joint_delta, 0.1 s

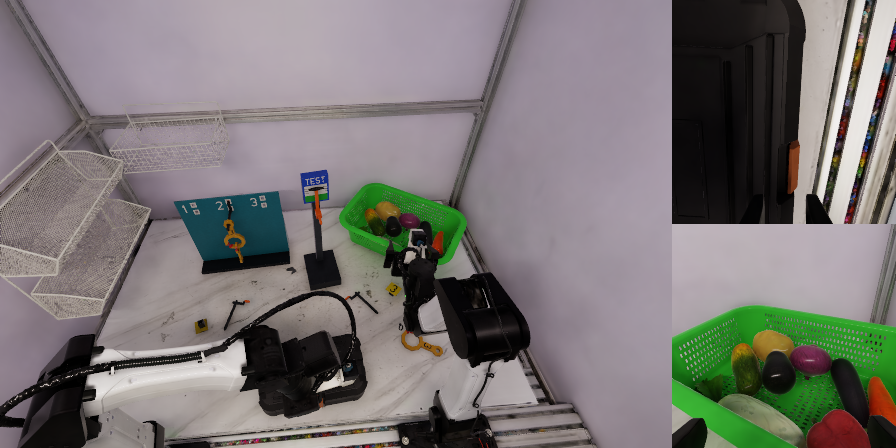R joints 3 99 26 68 10 3, 432 -304 141, 99 -12 -9, -12 -99 -2, 92. L joints -76 92 68 -53 0 7, 84 -22 99, 5 -22 -97, -99 -12 -2, 21. Camera -126 -65 822, 69 -5 -72, -8 -100 -1

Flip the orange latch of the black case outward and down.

L486521526467509498499
